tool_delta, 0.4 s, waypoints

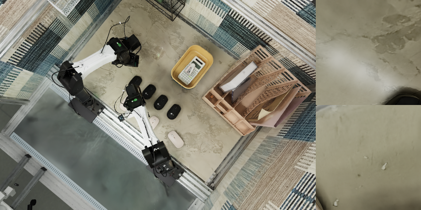R -128 1097 29, -10 98 -14, -51 7 86, 84. L -192 1083 301, -1 100 0, 99 1 -11, 92. Camera 1187, -2 100 6, 100 2 0

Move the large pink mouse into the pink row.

R439340497493491599501 L500500500500500500501
